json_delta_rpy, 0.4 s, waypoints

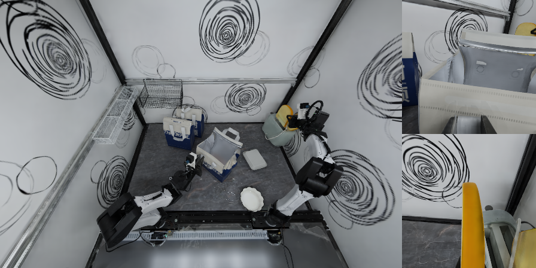R 512 -485 315, 94 11 -33, 10 -99 -4, 9. L 274 76 235, 84 -55 6, -55 -83 12, 22. Camera -104 83 901, 64 -1 -77, -1 -100 0

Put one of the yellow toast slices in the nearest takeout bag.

{"right": {"position": {"x": -113.0, "y": 142.8, "z": 72.3}, "rotation": {"roll": -0.9, "pitch": 2.3, "yaw": 13.0}, "grip": 0.00}, "left": {"position": {"x": -0.1, "y": 0.1, "z": 0.0}, "grip": 0.13}}
